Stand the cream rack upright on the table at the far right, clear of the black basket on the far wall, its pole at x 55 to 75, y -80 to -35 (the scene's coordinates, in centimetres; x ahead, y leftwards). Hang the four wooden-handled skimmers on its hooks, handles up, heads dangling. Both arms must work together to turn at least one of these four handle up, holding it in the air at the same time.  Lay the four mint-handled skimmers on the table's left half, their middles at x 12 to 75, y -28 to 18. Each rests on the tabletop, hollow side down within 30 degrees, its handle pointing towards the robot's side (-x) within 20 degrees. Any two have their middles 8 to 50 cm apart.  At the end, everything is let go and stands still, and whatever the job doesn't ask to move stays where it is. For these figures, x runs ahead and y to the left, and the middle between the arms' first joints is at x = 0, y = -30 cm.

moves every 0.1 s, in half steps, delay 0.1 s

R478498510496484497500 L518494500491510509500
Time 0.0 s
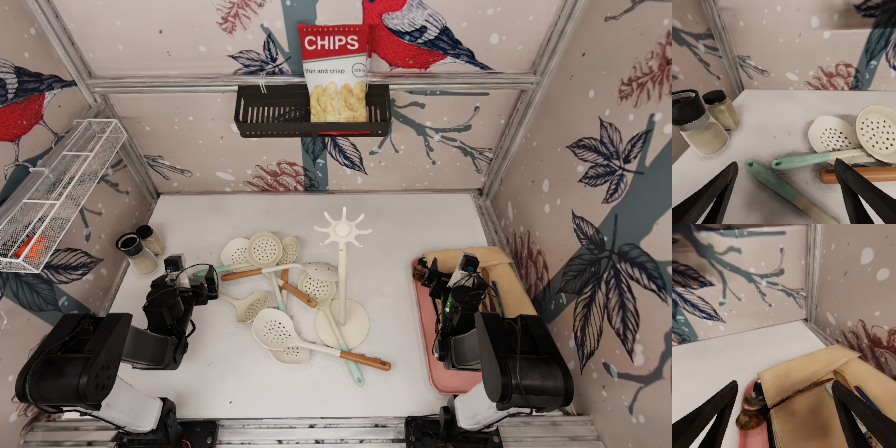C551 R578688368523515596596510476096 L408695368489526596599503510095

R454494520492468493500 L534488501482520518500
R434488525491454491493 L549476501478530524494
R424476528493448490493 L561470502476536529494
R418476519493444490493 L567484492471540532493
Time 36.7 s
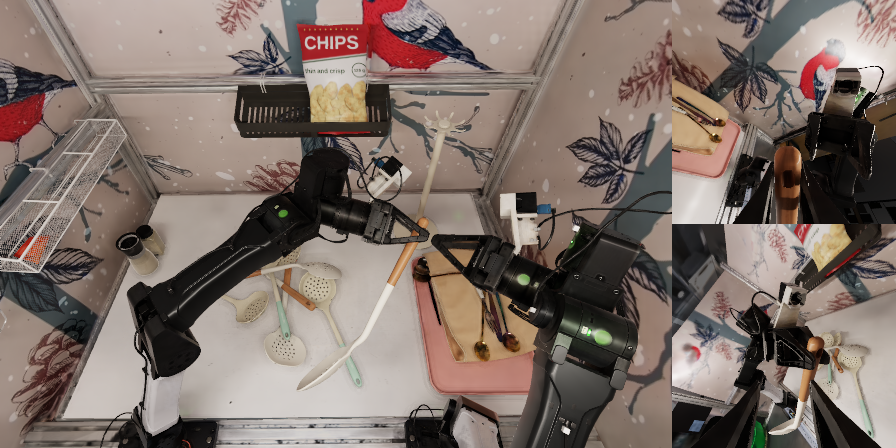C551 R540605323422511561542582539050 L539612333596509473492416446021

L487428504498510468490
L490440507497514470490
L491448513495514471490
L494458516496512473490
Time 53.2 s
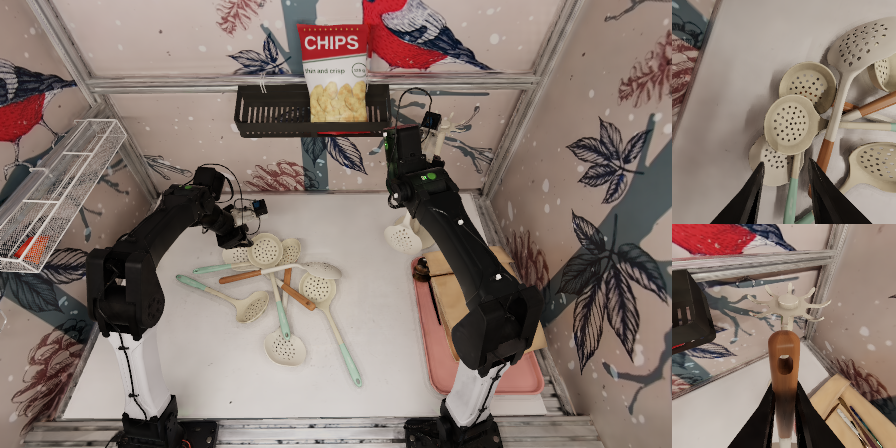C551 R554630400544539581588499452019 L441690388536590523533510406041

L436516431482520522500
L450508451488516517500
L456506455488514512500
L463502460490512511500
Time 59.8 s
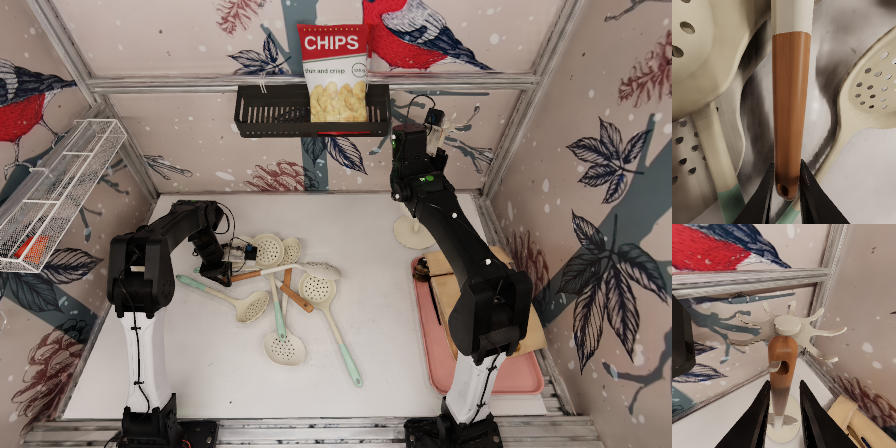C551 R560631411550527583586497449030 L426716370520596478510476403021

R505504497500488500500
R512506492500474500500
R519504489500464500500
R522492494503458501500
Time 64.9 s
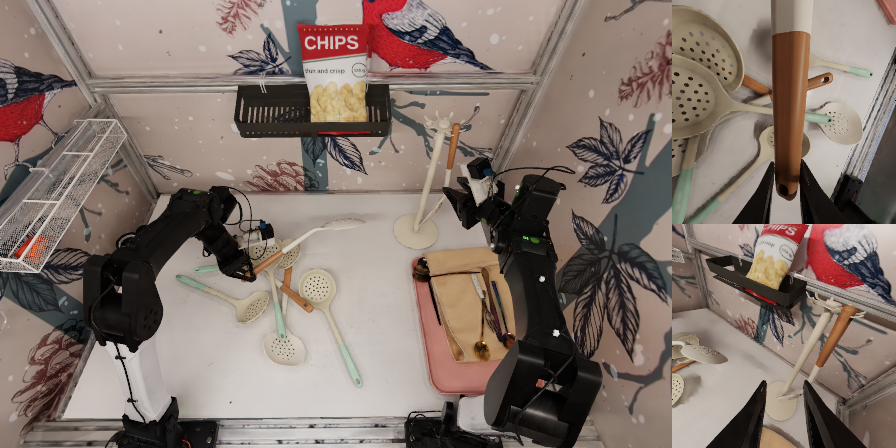C551 R564634384449517584580472554040 L452688357542589484544464418021

R444490443532474478500 L576442488496466478490
R443490441534474479500 L580438486493468477490
R446494439534474479500 L582436485490466476490
R449498440532476480500 L578438487491468478490
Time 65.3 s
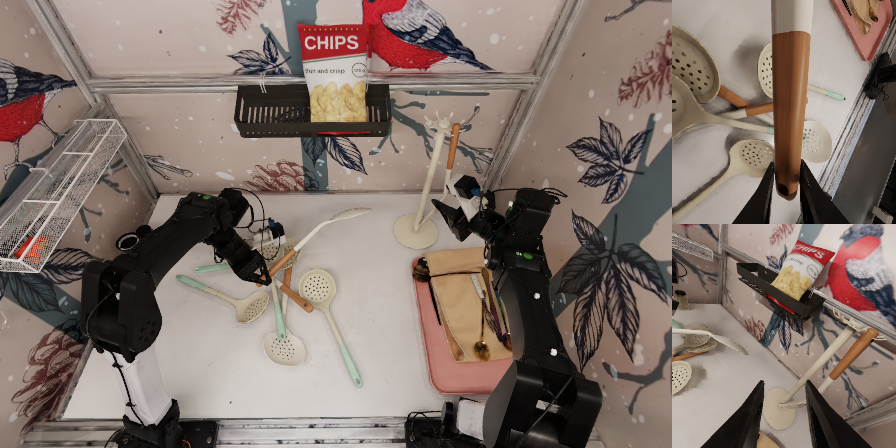C551 R557635376441512579569458558042 L463683352551584482553453429021

R448500438532474480500 L583436482489470477490
R447500437534474479500 L584434481486472476490
R450504438533476482500 L579434484487474477490
R451508435533476482500 L580432481485474478490
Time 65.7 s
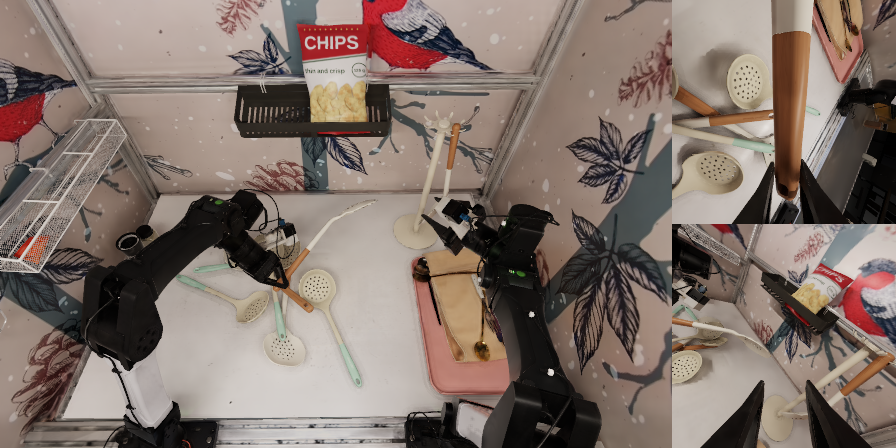C551 R550637368432508573558444560042 L475679346559578478557441443021

R452510432535476481500 L582428481484474477490
R455510435533478482500 L578426482487476477490
R456512432533476482500 L580422481484478477490
R455516431536476483500 L582422481481478478490
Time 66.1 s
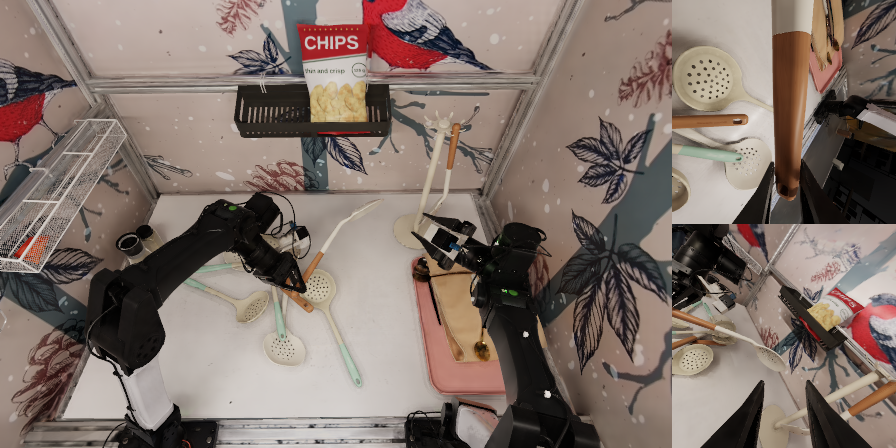C551 R544639360426505567547433557042 L484675341564572474559432457021

R460520435532478484500 L575422486483482479490
R459524433534476483506 L580416486482482477490
R462522430536476483506 L583414484481484478490
R464522435532478484500 L576424488481486480490
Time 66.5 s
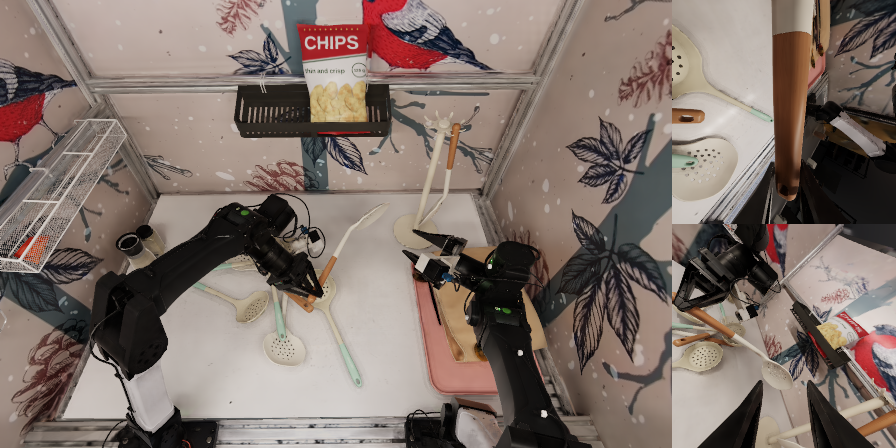C551 R538643350418501557534420550048 L495669334570564467559423477021

R464526431533478486500 L576424483480488481490
R466526434533480486500 L572432488479488484490
R470530437530480488500 L568438489478490486490
R478518455524486490500 L555450498487492486490
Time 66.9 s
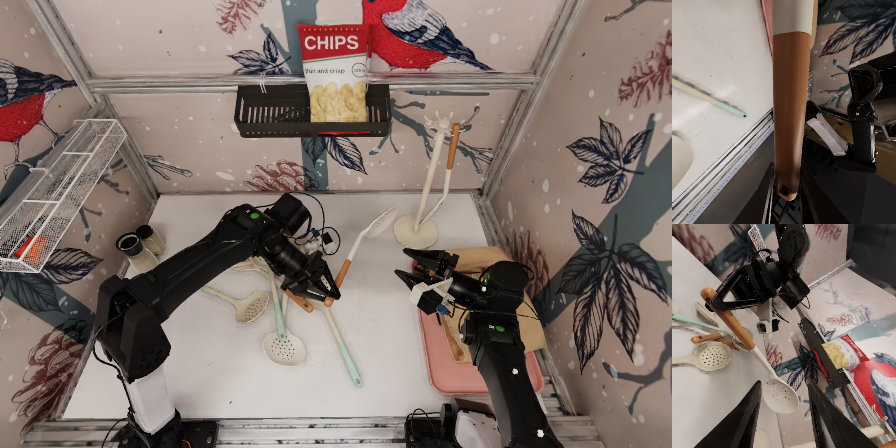C551 R533647341412499548523412541048 L504661328573556461558419492021

R484518461521488492500 L547456502489494487490
R484520463517490494500 L541458502492496488490
R484522463515490495500 L541458502494498487490
R484518468513492496500 L540460501497498488490
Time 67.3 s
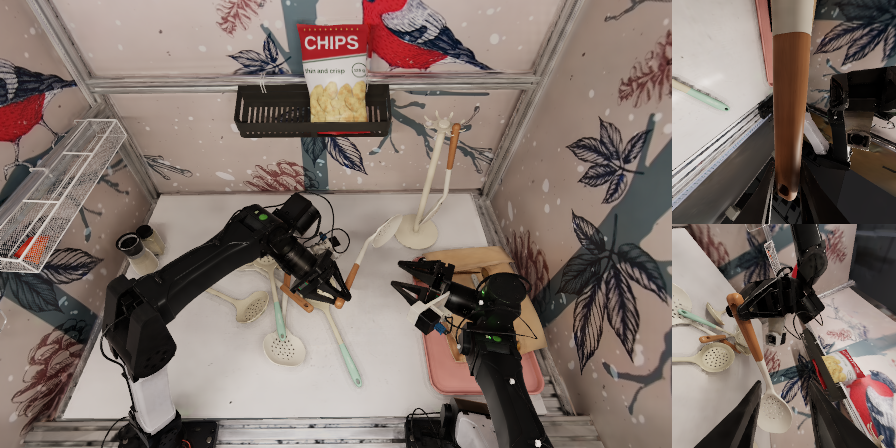C551 R531649336410498543518408534048 L508659326574551457558418502021

R487516473512492497500 L536462500499498489490
R488516475510494497500 L532462502501498488490
R490518476510494497500 L532462507503498488490
R490516476509496496500 L532464507503498488490
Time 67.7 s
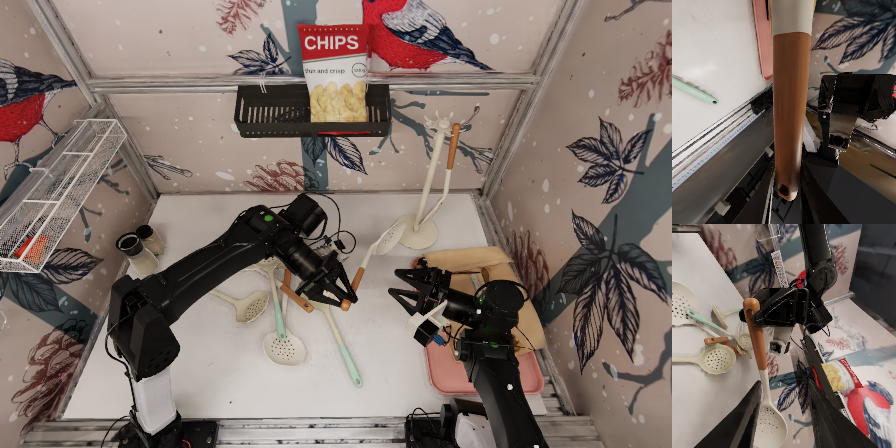C551 R530651333408498540515405529048 L511657324574549454558419509021

R491514478507496497500 L532466507505500487490
R492512484 L529468508506500486490
R495516489 L524470513509500487490
R495518494 L520472515511500486490
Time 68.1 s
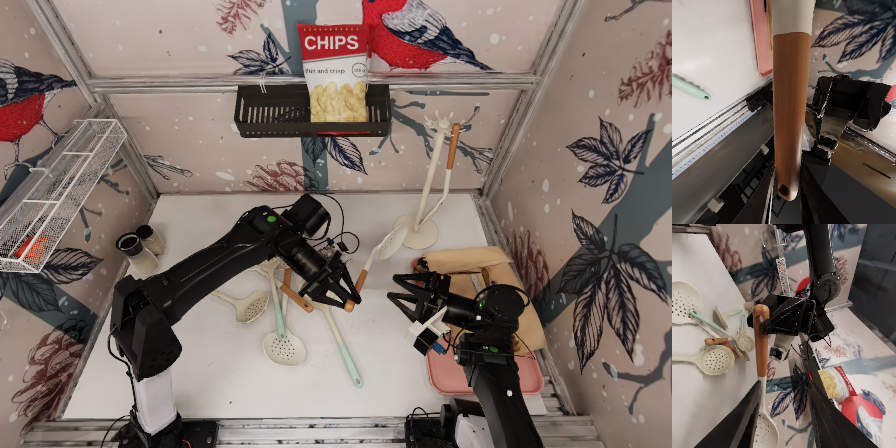C551 R529650331407497537512404524048 L512656323575547453558420512021

R497518495495500503500 L521474516514500487490
R497518495495500503500 L520474515514500487490
R497516495495500503500 L520474515514500487490
R498508496 L518478514512500488490
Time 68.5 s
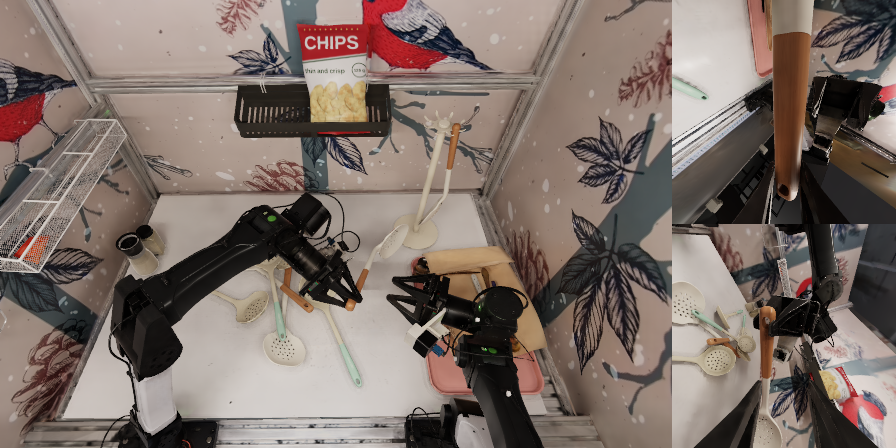C551 R529652330407498537512404525048 L513654324576546454557418511021

L513484509509500491490
L507494505506500495490
L504498503
hold
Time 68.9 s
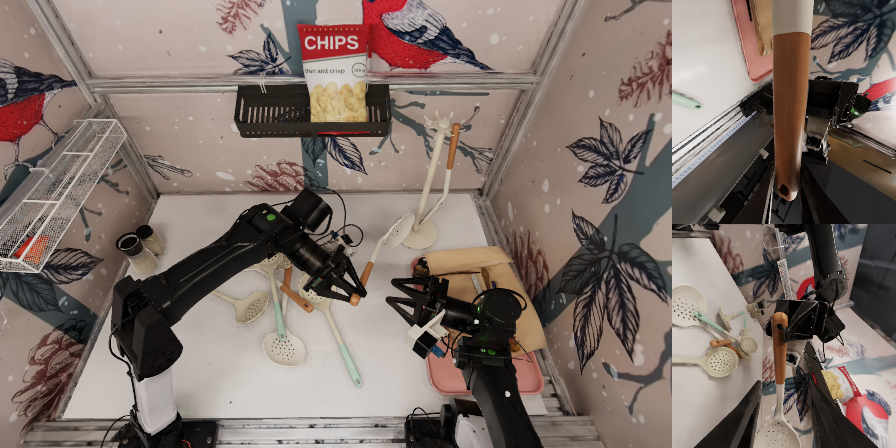C551 R529653330407497536513404526048 L515652325578545456553416507021

hold
hold
hold
R475502512501502506495
R454506520503502512495
